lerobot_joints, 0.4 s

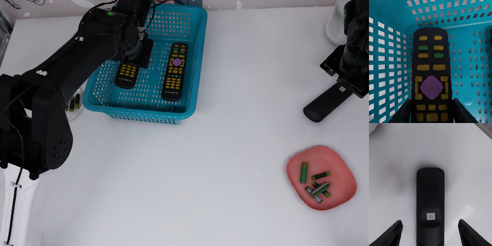R joints -4 131 110 -55 15 43, 491 -381 53, 20 -25 -95, -76 -65 1, 72. L joints -18 140 125 -49 -16 -5, 559 161 70, 48 13 -87, -12 -97 -21, 49. Camera 10 -15 724, 47 4 -88, 3 -100 -3
{"right_j1.pos": -3.7, "right_j2.pos": 131.1, "right_j3.pos": 109.7, "right_j4.pos": -54.7, "right_j5.pos": 14.8, "right_j6.pos": 43.1, "right_grip.pos": 83, "left_j1.pos": -17.9, "left_j2.pos": 139.8, "left_j3.pos": 124.8, "left_j4.pos": -48.8, "left_j5.pos": -15.8, "left_j6.pos": -4.7, "left_grip.pos": 57}

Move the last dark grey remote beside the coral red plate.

{"right_j1.pos": -3.7, "right_j2.pos": 131.1, "right_j3.pos": 109.7, "right_j4.pos": -54.7, "right_j5.pos": 14.8, "right_j6.pos": 43.5, "right_grip.pos": 83, "left_j1.pos": -17.9, "left_j2.pos": 140.0, "left_j3.pos": 121.5, "left_j4.pos": -45.8, "left_j5.pos": -15.4, "left_j6.pos": -4.4, "left_grip.pos": 8}
